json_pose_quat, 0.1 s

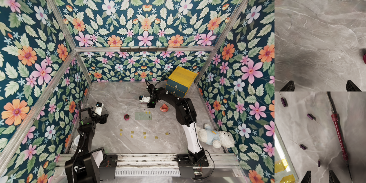R 416 -39 39, 9 24 -97, 95 -31 1, 24. L 294 329 125, 73 -20 -66, -25 -97 1, 69. Camera -113 62 906, 63 0 -78, 0 -100 -1
{"right": {"position": [0.416, -0.039, 0.039], "rotation": [0.071, -0.803, -0.582, -0.108], "gripper": 0.024}, "left": {"position": [0.294, 0.329, 0.125], "rotation": [0.057, 0.903, -0.114, 0.410], "gripper": 0.069}}

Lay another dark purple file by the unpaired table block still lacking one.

{"right": {"position": [0.415, -0.039, 0.035], "rotation": [0.073, -0.803, -0.583, -0.104], "gripper": 0.023}, "left": {"position": [0.294, 0.330, 0.125], "rotation": [0.056, 0.903, -0.114, 0.410], "gripper": 0.070}}
